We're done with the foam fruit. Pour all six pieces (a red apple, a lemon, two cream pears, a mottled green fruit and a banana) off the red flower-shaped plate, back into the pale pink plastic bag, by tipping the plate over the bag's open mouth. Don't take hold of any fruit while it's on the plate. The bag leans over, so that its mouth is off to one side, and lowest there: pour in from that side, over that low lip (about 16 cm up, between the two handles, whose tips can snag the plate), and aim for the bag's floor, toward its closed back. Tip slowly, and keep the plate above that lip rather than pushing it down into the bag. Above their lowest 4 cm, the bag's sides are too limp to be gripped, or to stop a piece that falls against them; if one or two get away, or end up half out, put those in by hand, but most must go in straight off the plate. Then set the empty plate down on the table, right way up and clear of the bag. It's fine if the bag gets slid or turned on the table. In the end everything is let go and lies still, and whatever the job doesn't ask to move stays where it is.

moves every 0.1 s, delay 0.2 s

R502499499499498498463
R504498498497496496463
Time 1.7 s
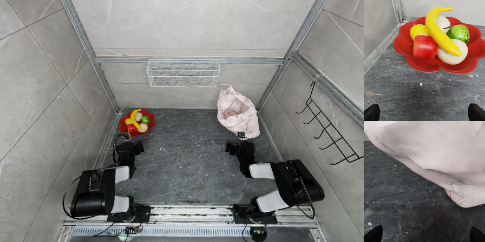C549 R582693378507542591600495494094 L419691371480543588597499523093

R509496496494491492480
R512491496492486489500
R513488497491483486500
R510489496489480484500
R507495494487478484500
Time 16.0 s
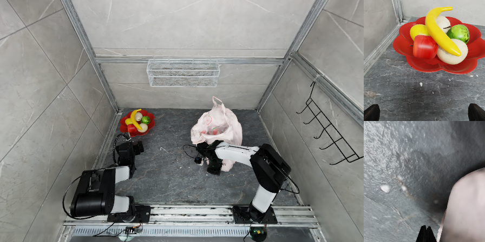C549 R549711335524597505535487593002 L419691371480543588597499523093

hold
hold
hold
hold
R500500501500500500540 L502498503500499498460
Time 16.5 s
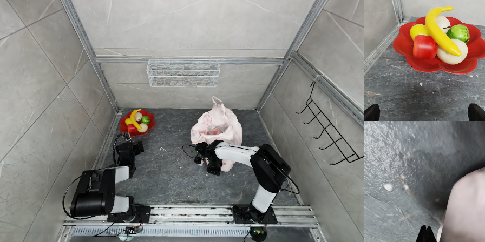C549 R549711335525597504535487593002 L419691371480543588597499523093

R500500501500500500540 L505497505500497495460
R500500500500500500533 L509492511500494489460
R501500500500500500510 L512486518501490484480
R500495499500500499505 L512482521502487480490
R500490497 L510484518500485478500
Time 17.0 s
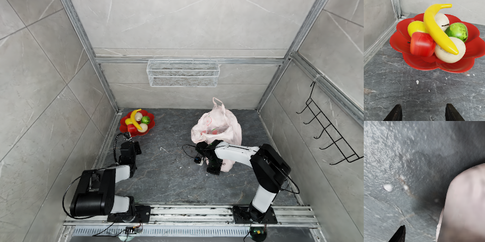C549 R549711335525597504535487593049 L423689374481545587596489526035

R500476494501501500500 L506491512498484477500
R501464491502502501500 L504494508497483476500
R502467492502502502500 L501499503497487483500
R505464492506508505500 L500500501497487483500
R509465489508513507500 L499498502497487481500
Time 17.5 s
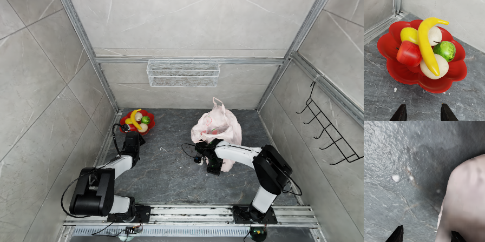C549 R548704333524597505536486592049 L427684379481548585586467538035

R513464487510517510500 L498494503498485478500
R516464486511519511500 L497491504499485477500
R521470486511520511540 L495495500499485476500
R524475487510521510540 L493498498498486475500
R527479489510521510525 L488499496498485475500
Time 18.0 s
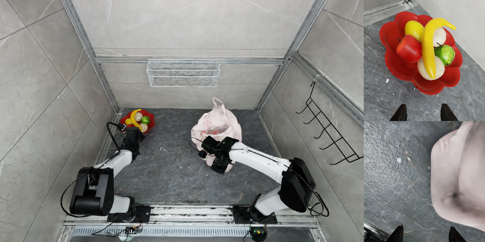C549 R551689330514598515553480583067 L427683380481554582569448551035

R529481492511522511505 L487497496499486475500
R532484495511522511500 L485498495500486475500
R533486497512522511500 L484498495500487474500
R535489499512521511500 L482498495501487475500
R535491501512520511500 L482497495502488475500
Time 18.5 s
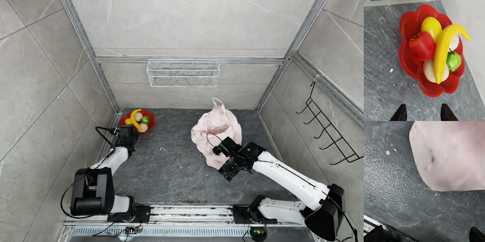C549 R563679327505596528577479561092 L420686377483563576537433564035

R536493504513520512500 L486497497502491480500
R536494506513519512500 L491497498502494484500
R536496510514517512500 L497495501502497490500
R535496515515515512500 L500494502502499494500
R534497520516512512500 L501493502501500497500
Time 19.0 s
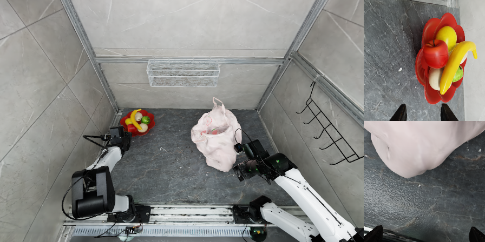C549 R579677326503592538593483533092 L415687375487565575516427567035

R530497523517509511500 L500493502
R519497524515504508500 L499493502
R514496524515500506500 L498493503
R512494525515499504500 L498493502
R515495523514501504500 L498496501
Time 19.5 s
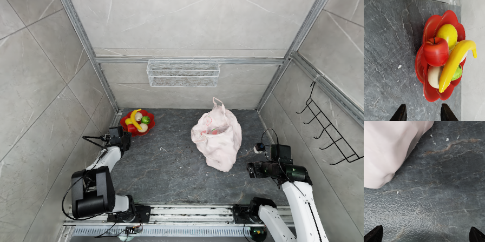C549 R593677328502588547599492511092 L416687376489565575514426566035

R513495522513501503500
R510495520512500502500
R508495518511500501500
R509495517510500500500
R510496517509501500500
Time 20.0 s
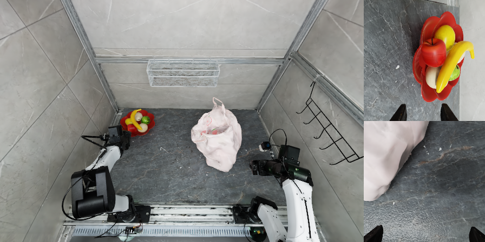C549 R598677332500585553600497504092 L415686376489565575514426566035

R511496516509501500500
R511497516509501500500
R508496514509500499500
R505495513508499498500
R504495512508498498500
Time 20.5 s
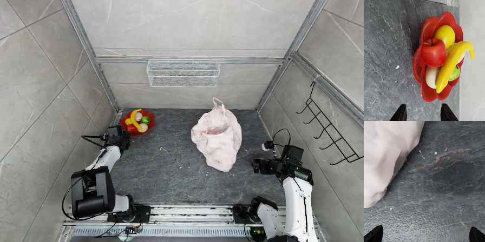C549 R601678334500583555600500501092 L415686376489565575514426566035

R504495511507499498500
R503495510507499498500
R504495510507499498500
R503495509506499498500
R503495507505499498500
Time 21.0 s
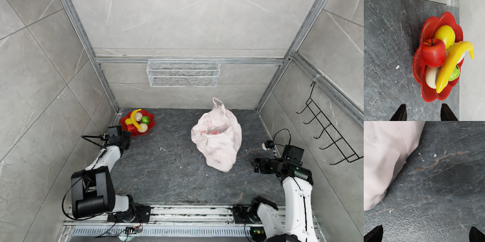C549 R601678335500582557600500501092 L415686376489565575514426566035

R502496505504499499500
R501498503
hold
hold
hold
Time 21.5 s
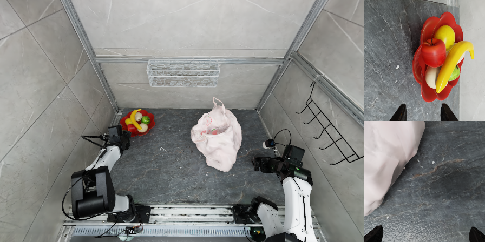C549 R602677337500579561600498502092 L415686376489565575514426566035

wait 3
L499505504
L499511507
L497522514
L496535519
L495540520
L496537520
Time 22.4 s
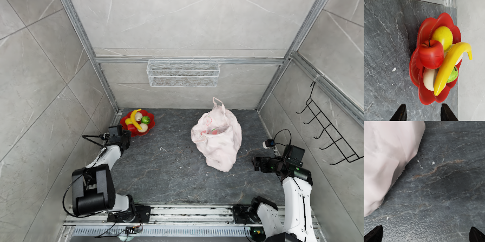C549 R602677337500579561600498502092 L414691380489565575514426566035

L496528519
L496524518
L497520517
L497518516
L498518515
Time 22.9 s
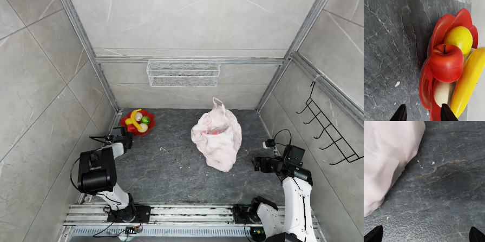C549 R602677337500579561600498502092 L413701385489566575513427567035

L498518513
L499516509
L500515507
L500514506
L500515507
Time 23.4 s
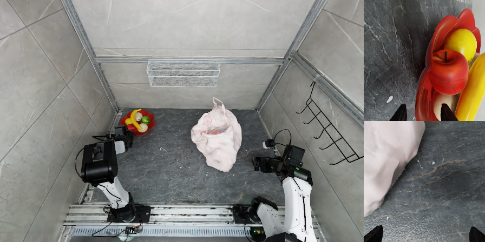C549 R602677337500579561600498502092 L412704390488564576514425565035

L501516505
L501517505498501499493
L501517505498501499493
L501516503
L502514501
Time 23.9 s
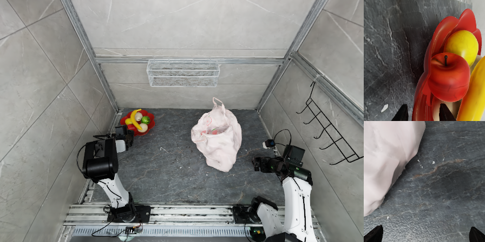C549 R602677337500580561600499502093 L412706393488564576514425565028

L502512499
L502512499
L502512498
L502512498
L502511498
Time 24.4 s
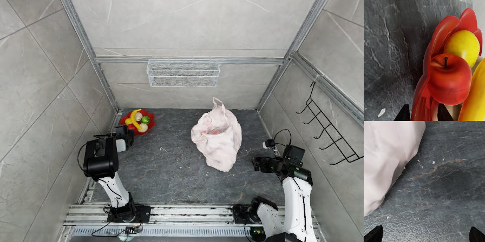C549 R602677337500580561600499502093 L412707394489564576514425565028

L501508498
L501504499
L501502499
L501502499
L501502498
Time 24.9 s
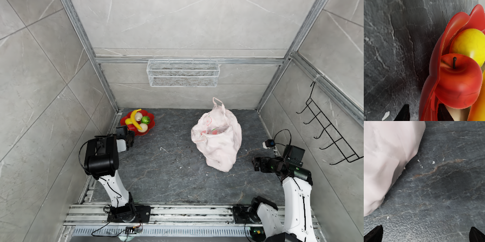C549 R602677337500580561600499502093 L412709393489565575514426566028

L501502498
L501502498
L501502498
L501502498
L500502498
L501502498
L501502498
L501502498
L500502498
L500502499
L500501499
hold
L500501499500500500472
L500501500500500500472
L500500500500500500490
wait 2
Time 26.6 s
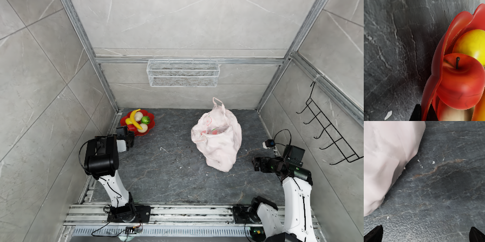C549 R602677337500580561600499502093 L412710393489565575514426566004

hold
L500496501
L500493501
L501485501
L503477501
L507464500500502500497
L509451502501504501497
L517438505504507501497
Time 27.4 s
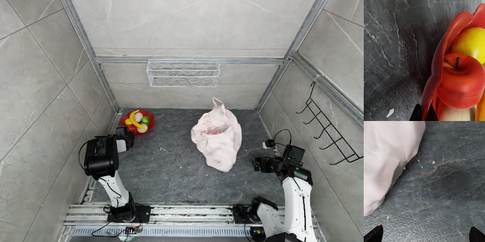C549 R602677337500580561600499502093 L412709391490568573513428568004

L525427509507510501497
L535420513509513501497
L527432515510510501497
L531435513510511500497
L536440509509512499497
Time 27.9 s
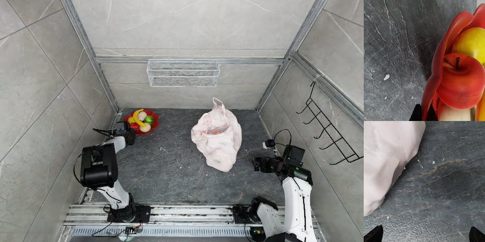C549 R602677337500580561600499502093 L421695390497571571521431570004

L545436507508514499497
L535439510511511499497
L535439512512511499497
L534442511512511499497
L532444510511510499497
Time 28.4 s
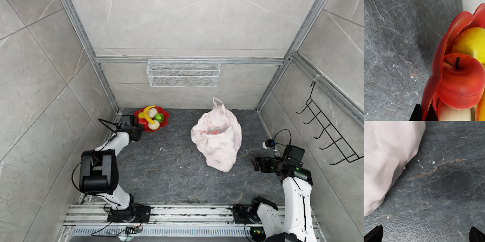C549 R602677337500580561600499502093 L435686389509572569531432567004

L538442510512511499497
L542440510512512498497
L539441511512511498497
L541440511512512497497
L542443510512512497497
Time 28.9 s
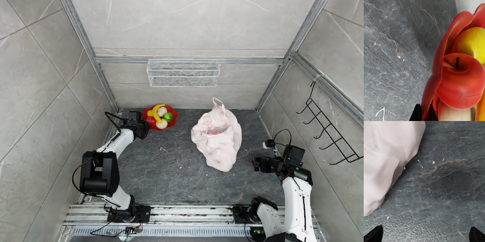C549 R602677337500580561600499502093 L448680389517573566540433563004

L539447509511512496497
L539452509510512496497
L534456509509511496497
L531460510509509497497
L527464509508509496497
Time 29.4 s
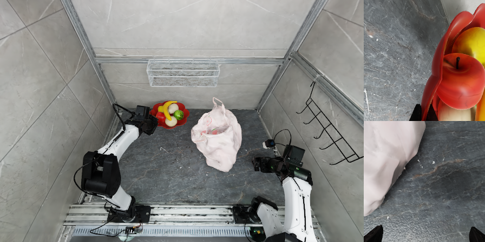C549 R602677337500580561600499502093 L461671390528571565548431554004

L520468509508506496497
L517467509508506496497
L516466510509505496497
L518464511509506496497
L519464511510506496497
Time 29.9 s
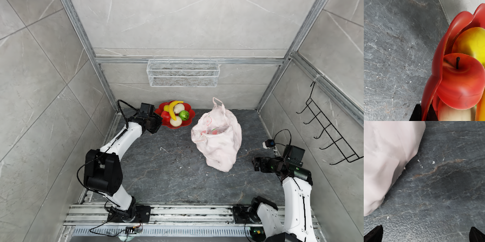C549 R602677337500580561600499502093 L466670390532572562552432552004

L518464510510506495497
L516466509509505495497
L515466509509505495497
L515465510509506496497
L513466510509505496497
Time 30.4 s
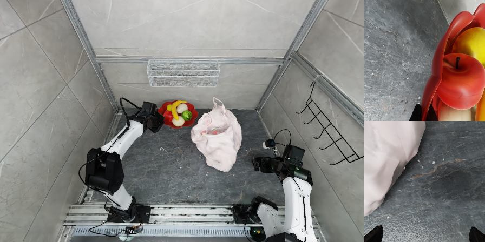C549 R602677337500580561600499502093 L470669390535572560554432549004

L511467510509504495497
L510468509509503495497
L509469509509502495497
L509469509509502495497
L508471508509502496497
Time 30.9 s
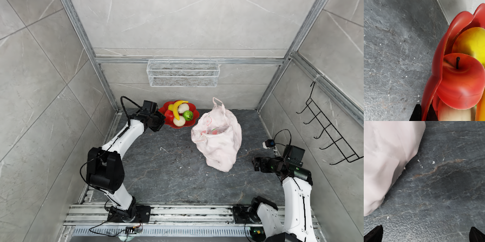C549 R602677337500580561600499502093 L471667391537571560555432548004

L506477506507501497497
L504484504505501498497
L502489502504500498497
L500492501503500499497
L499494500
